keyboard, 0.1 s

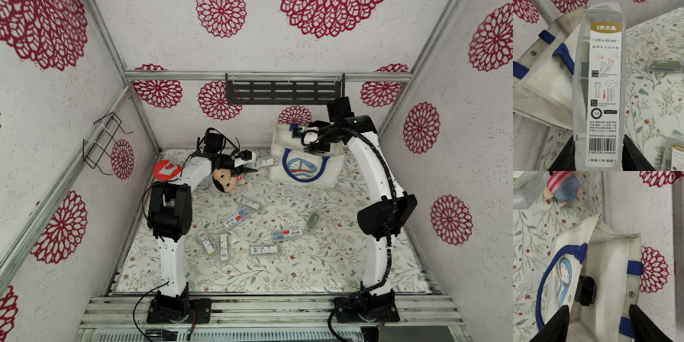R 191 583 633, -43 72 54, 5 -58 81, 57. L -7 692 605, 91 38 19, 2 41 -91, 38. Camera 886, 0 77 64, 100 0 0

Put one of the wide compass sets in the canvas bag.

R> a9 f3 s8 k1 q1 L> x38
